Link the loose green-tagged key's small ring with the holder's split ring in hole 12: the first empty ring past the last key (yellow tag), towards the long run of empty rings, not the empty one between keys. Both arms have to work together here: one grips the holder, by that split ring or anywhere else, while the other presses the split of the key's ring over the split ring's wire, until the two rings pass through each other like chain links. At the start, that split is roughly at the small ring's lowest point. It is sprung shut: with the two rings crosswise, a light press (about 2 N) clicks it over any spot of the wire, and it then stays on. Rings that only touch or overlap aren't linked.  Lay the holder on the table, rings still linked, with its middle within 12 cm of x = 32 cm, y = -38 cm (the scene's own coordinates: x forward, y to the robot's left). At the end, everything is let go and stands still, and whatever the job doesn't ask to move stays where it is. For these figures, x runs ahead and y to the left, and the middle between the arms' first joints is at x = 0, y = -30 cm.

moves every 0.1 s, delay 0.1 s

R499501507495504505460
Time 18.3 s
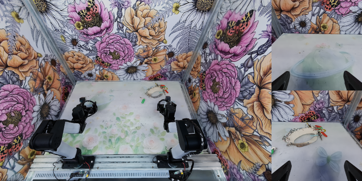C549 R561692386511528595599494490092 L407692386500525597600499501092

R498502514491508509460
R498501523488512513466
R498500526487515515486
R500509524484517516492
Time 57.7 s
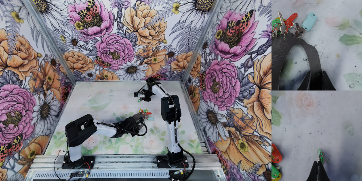C549 R510705400449585512488479597002 L507717343563568537546506411019

R476475488485524504498 L476498479500520501490
R476474488486524504498 L480499481500517501490
R477475488486524503498 L487499485500513501490
R477476487486524503498 L491500487500510501490
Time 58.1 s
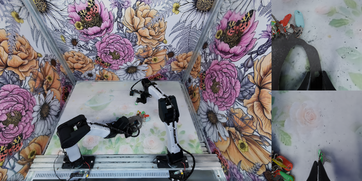C549 R503704395450586507506495600002 L500717339568568528533506406019

R477478486486524503498 L494501491499507501490
R477479486486524502498 L495502492499505501490
R478481485485524501498 L495502493499504501490
R479483484485524501498 L495501493499504502490
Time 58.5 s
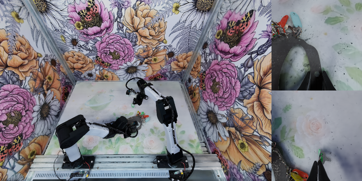C549 R495703389451587502529514595002 L499717338570568524527506404019

R480483486486523500498 L495502494499504502490
R482483489488521501498 L495502494498503502490
R486483491490518501498 L495502494498503502490
R490482497495513501498 L495502494498503502490
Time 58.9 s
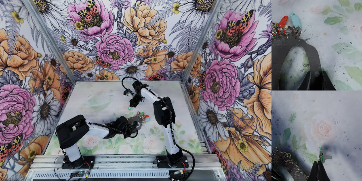C549 R489703383453588497547528584002 L499717338570567524527507404019

R491482498496511501498 L495502494498503502490
R491482499497509501498 L495501494498503502490
R490482499498509502498 L495502494498503502490
R489482499498508502498 L495502494498503502490
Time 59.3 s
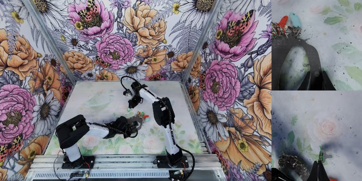C549 R488704381454588495555533577002 L499717338570567524527507404019

R488482500499508502498 L495502494498502502490
R488482500499508502498 L495502494498502502490
R490482501500506502498 L495502494498502502490
R493482504502504503498 L495501494498502502490
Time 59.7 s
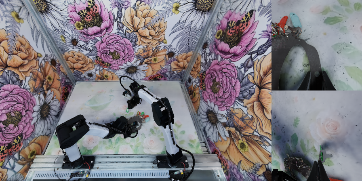C549 R485704378454589493561537570002 L499717338570567524526507404019

R495482505503503503498 L495502494498502502490
R496482506504502503498 L495502494498502502490
R496482506504501503498 L495502494498502502490
R496482506504501503498 L495502494498502502490
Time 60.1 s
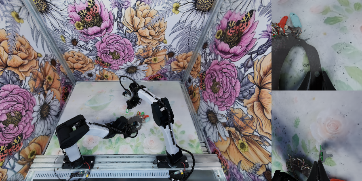C549 R485704378454589493563538568002 L499717338570567524526507404019

R496482506504501503498 L495502494498502502490
R496484506504501503498 L495502494498502502490
R496487505503500502498 L495501494498502502490
R498494503 L495502494498502502490
